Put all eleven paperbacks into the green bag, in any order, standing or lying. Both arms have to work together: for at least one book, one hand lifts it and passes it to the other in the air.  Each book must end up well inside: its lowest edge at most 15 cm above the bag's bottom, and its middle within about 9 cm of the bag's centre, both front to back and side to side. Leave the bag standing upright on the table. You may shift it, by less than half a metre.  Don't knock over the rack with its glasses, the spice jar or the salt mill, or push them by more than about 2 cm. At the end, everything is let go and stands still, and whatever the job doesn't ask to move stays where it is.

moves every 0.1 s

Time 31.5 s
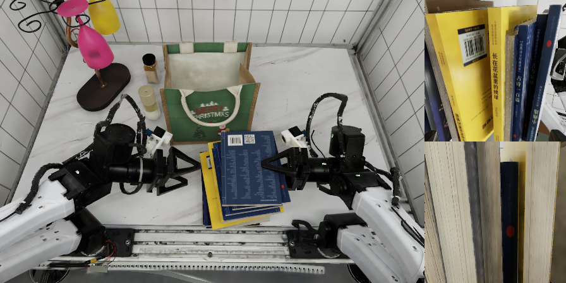C561 R527653317401515504514599494055 L487653312591540509540408504085

R501522506502504496490 L516490510503497497500
R501523505501504496490 L524488512503496496500
R501521505499504496490 L531489511503497497500
R501519505497504496490 L533488511503497496500
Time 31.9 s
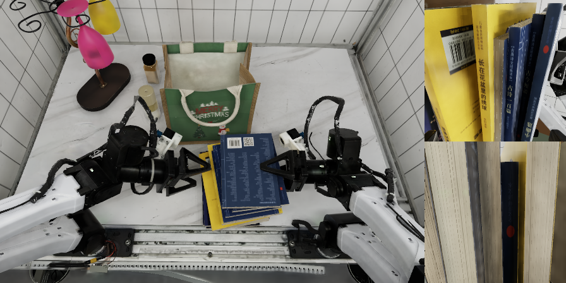C561 R527655317401514504514599497054 L492655312591541508541409505085

R501515504497504496490 L529487511504498495500
R501514504497505496490 L525486510505498494500
R501514504497505495490 L516496508503498497500
R501514504497505495490 L509506505501499499500
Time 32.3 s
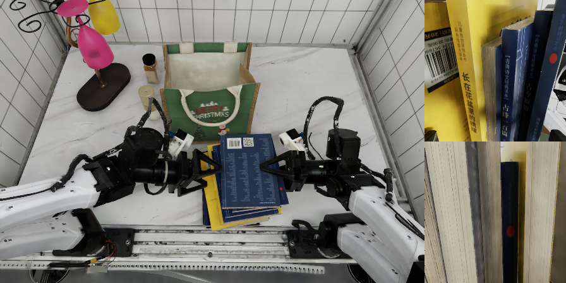C561 R527656317401514503514599497054 L499657313591541507541409504085

R502513505497505495490 L499518501497498504500
R502512505497505496490 L491530497493497510500
R502511505497505496490 L489529496492497510500
R501509504497504496490 L486538494490497514500
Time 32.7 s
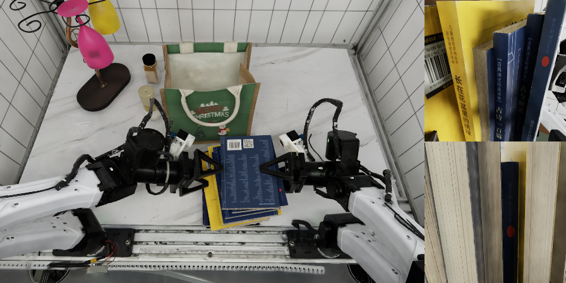C561 R527658317401515504515599497054 L500658313591541507540409504085

R501506504497504497490 L482547491487497517500
R502508505496505496515 L483545491488497516500
R502511506495505495515 L484542492489497515500
R503513506495506495512 L485540492489497515500
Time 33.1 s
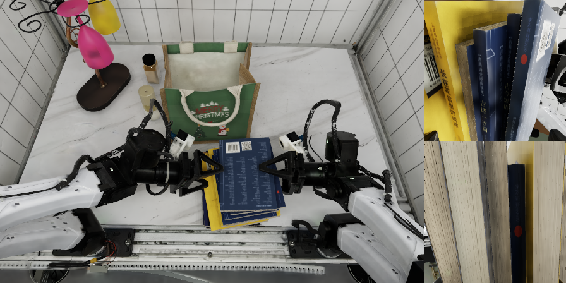C561 R528659317402517506517598494068 L500659313591541508541409504084

R503513505496505495500 L485539492489497515500
R505513497496503496500 L485540492489497515500
R508513490496500497500 L485539492489497514500
R510510488497499498500 L485540492489497515500
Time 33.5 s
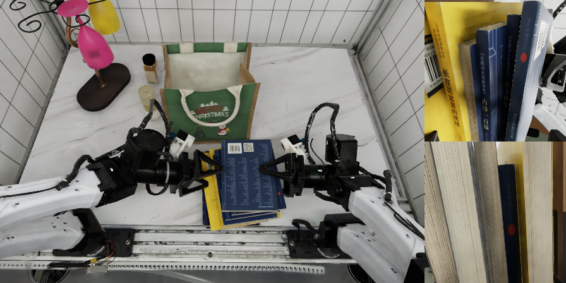C561 R529662317402520508519598490068 L500659313591541508541409504084

R510503487497497500500 L485540492489497515500
R509495490498497501500 L484540492489497515500
R509492492498497503500 L484540492489497515500
R506493494498498503500 L484540492489497515500
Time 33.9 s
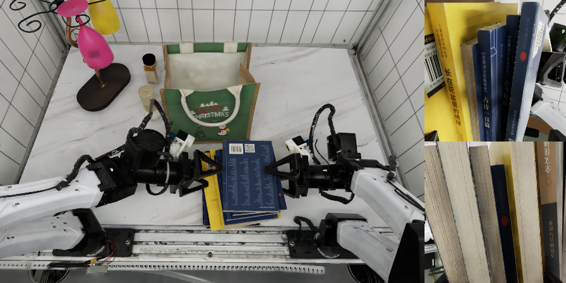C561 R533663317403523507522597486068 L500659313591541508541409504084

R503493497498499504500 L485541492489497515500
R500494495500499503464 L485541492489497515500
R500494496499500504464 L484541492489497515500
R499494496498500503475 L484540492489497515500
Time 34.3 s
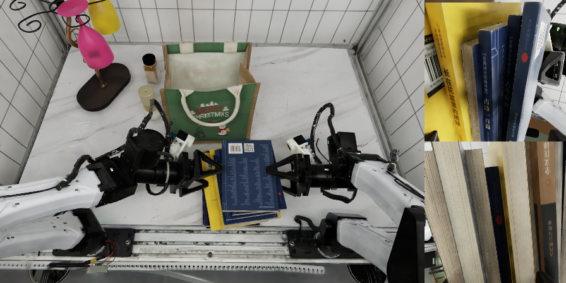C561 R533663317403523506522597487058 L500659313591541508541409504084

R499494496498500503475 L484540492489497515500
R499494496498500503476 L484541492489497515500
R499496496497500503490 L489528494492498511500
R499496496497500503490 L493515496495499507500
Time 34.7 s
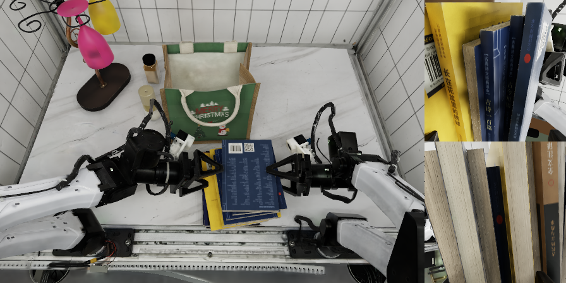C561 R533662317403523507522597488057 L500659313591541508541409504084

R499488494496500506490 L495505497497500504500
R499480493495499508490 L497495498499501501500
R499473495496500510490 L491493496498502501500
R499467496496500512490 L487490494499503501500
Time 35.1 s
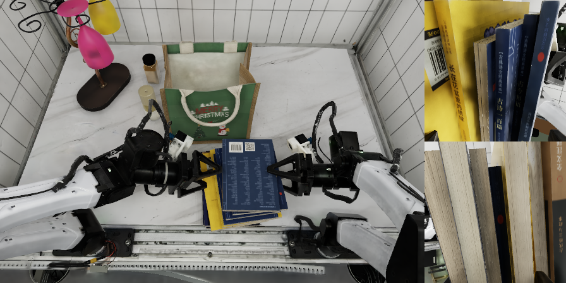C561 R533659316403521507521597489056 L498658312591542507541409505084

R499466498496500513490 L480489493499503501500
R499467500497500512490 L478491493499503501500
R500471501496501511479 L479495492498504502500
R499475501498501511479 L483497494498503502500
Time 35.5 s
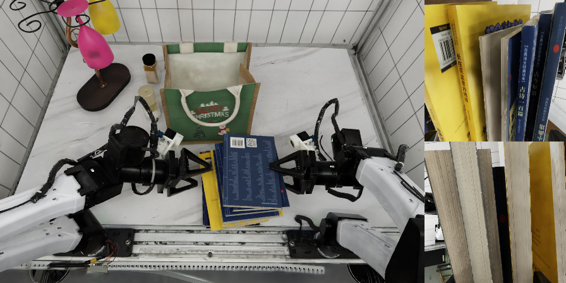C561 R533655316402519507518597486054 L493655312591540507540408505084

R499477501500500510479 L487497496499502502500
R499478502501500510490 L490494498
R499479502501500510490 L492492500501501500500
R499479502501500510490 L493491501502500499500
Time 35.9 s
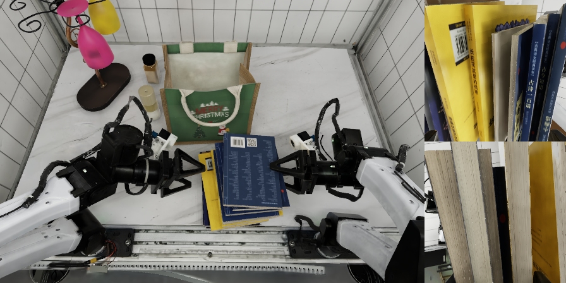C561 R533655316402519507517597486054 L489655311590542507542409506084

R499480502501500510490 L493488502502500498500
R499481503501500510490 L493487502503500498500
R499482502501500510490 L495490502
R498483501501500510490 L498492500
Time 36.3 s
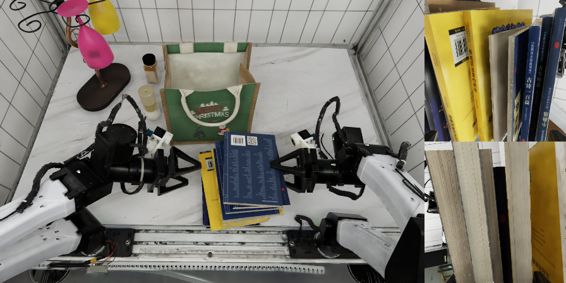C561 R533654317402519507517597485053 L487653312591541509540409505084

R498484500501500510490 L500493500
R498484500501500510490 L500492500
R498484500502500510490 L500492500
R498485500502500510490 L500492500
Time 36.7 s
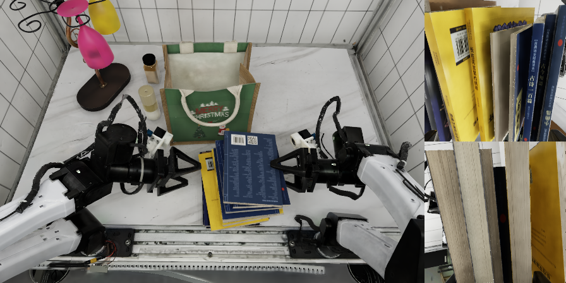C561 R533653317402519507517597485053 L487653312591541509541409505084

R498485500502500510490 L500492501
R498486500501500510490 L500494501
R498487499500499510490 L500497500
R498487498500499510490
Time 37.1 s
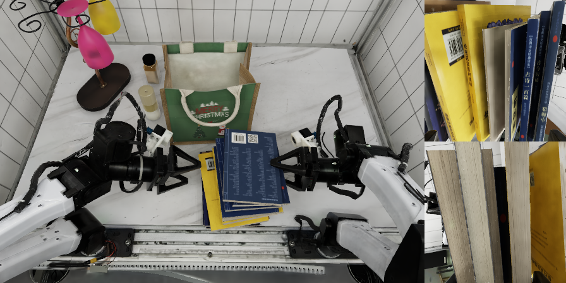C561 R534653317402519508517598486053 L487651312591540508540408504084

R498488497500499510490
R498487497500499510490
R498487497499499510490
R498487497499499510490
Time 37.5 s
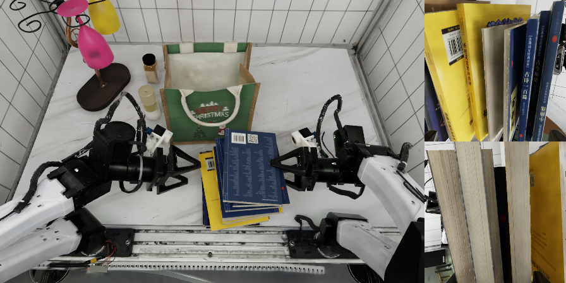C561 R534653317402518508517598488053 L487651312591540508540408504084

R498486497499499510490
R498486497498500510490
R498485498498500510490
R498485498497500510490
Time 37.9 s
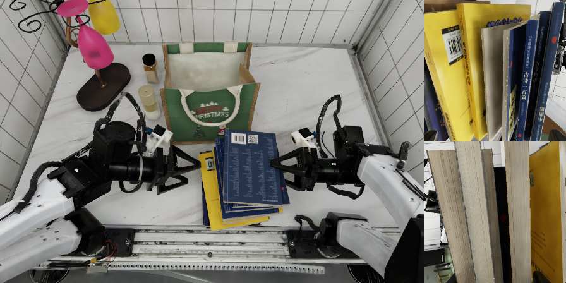C561 R534653317402518508517598489053 L487651312591540508540408504084

R498485498498500510490
R498485498498500510490
R498486498499500510490
R498486498499499509490
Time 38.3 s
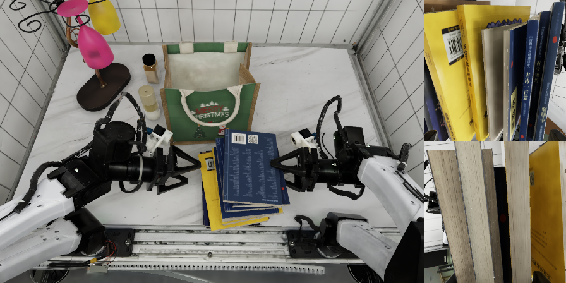C561 R533653317402518508517598487053 L487651312591540508540408504084

R498486499500499509490
R498486499500499509490
R498486499500499509490
R498486499501499509490
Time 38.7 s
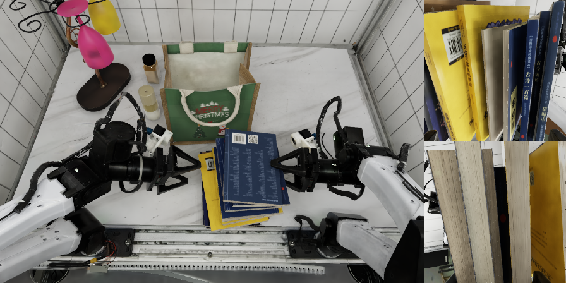C561 R534653317402517508516598486053 L487651312591540508540408504084

R498486500501500509490
R498485500501500509490
R498485500501500508490
R498486500502500508490
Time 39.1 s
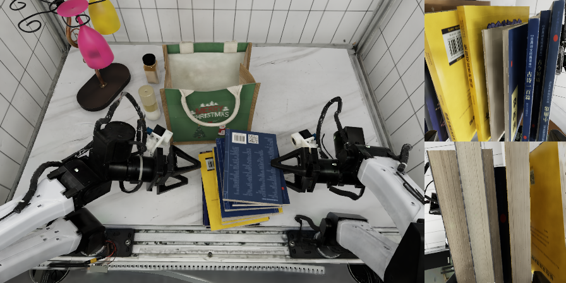C561 R534653317402517508516597484053 L487651312591540508540408504084

R498487500503499508490
R499488501504499508490
R499488501504499508490
R499487501504499508490
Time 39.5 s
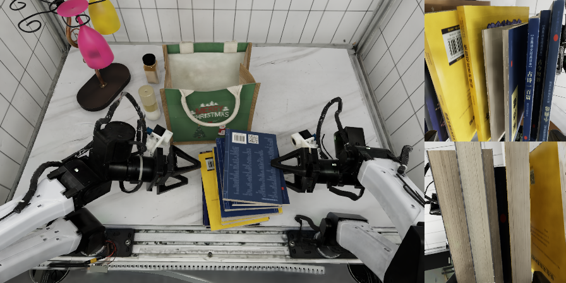C561 R533653317402517508515597484053 L487651312591540508540408504084

R499487500503499508490
R499487500503499508490
R499487500503499508490
R499486500502499508490
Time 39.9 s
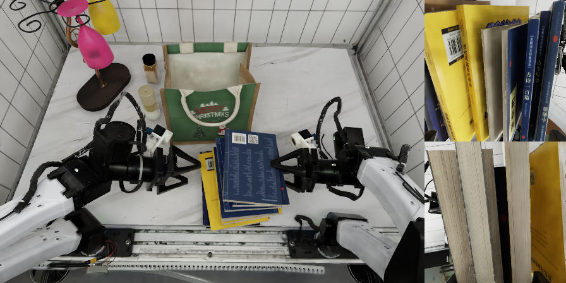C561 R533653317402517508515598486053 L487651312591540508540408504084

R499485500501499508490
R499485500500500508490
R499485500500500508490
R499485500500500508490
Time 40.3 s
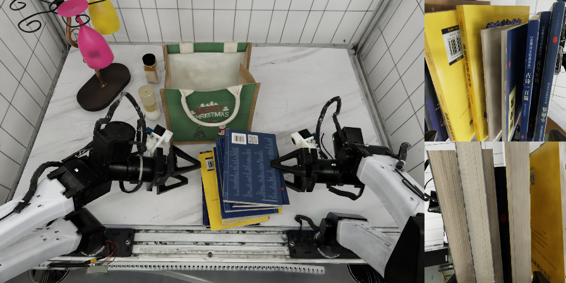C561 R533653317402517507515598487053 L487651312591540508540408504084

R498485499500500508490
R498485499500500508490
R499486500501500508490
R499487500501500508490
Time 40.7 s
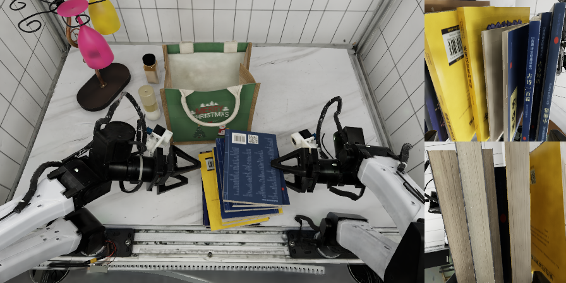C561 R533653317402517508516598485053 L487651312591540508540408504084

R499488501501500508490
R498488501501499508490
R501490501506499508490
R503493501511500507490
R505496503511500506490
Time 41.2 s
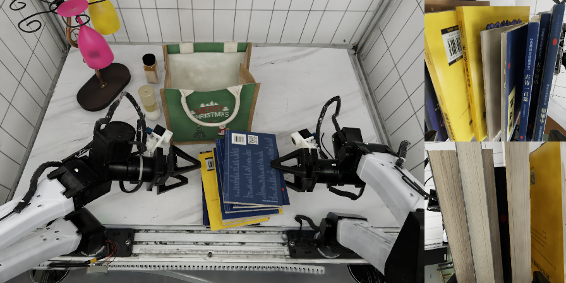C561 R534654317402517507516598489053 L487651312591540508540408504084

R507498504510500505490
R508500507507501505490
R508503506506501504490
R505505502506501503490
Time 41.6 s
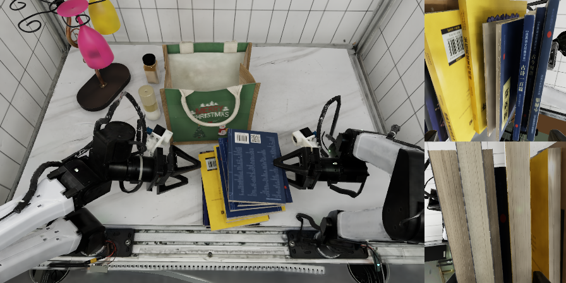C561 R536656319401514506514599491053 L487651312591540508540408504084

R503508500505501501490
R502510498504501500490
R502513497503501499490
R502513497503501499490
